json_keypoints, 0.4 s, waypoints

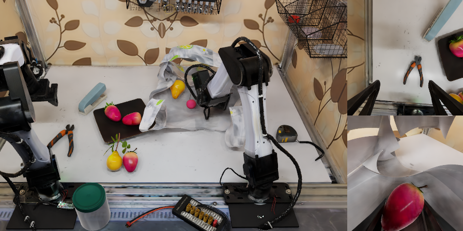R 456 -247 19, 73 -44 -52, -50 -86 2, 60. L 252 381 151, 32 2 -95, 7 -100 0, 92. Camera -521 -55 756, 76 0 -65, 0 -100 0
{"right": {"points": [368.4, -194.5, 81.7, 476.5, -212.6, 18.7, 436.2, -281.9, 20.3]}, "left": {"points": [213.5, 378.7, 265.0, 256.4, 325.4, 151.5, 248.1, 437.3, 151.4]}}

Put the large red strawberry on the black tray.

{"right": {"points": [369.2, -193.7, 82.0, 476.0, -213.2, 19.0, 439.6, -277.1, 19.9]}, "left": {"points": [213.5, 378.7, 264.9, 256.4, 325.5, 151.4, 248.1, 437.4, 151.3]}}
